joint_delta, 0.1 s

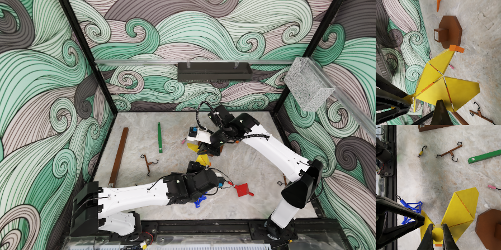R joints 40 100 104 -68 -28 -36, 256 16 251, 0 60 -80, 99 -10 -8, 12. L joints -73 76 57 -29 -49 55, 218 27 211, 86 -18 -48, -44 21 -87, 0. Camera -135 75 876, 65 -1 -76, -1 -100 1

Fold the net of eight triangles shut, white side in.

R501501504496496500488 L527503459578525534500
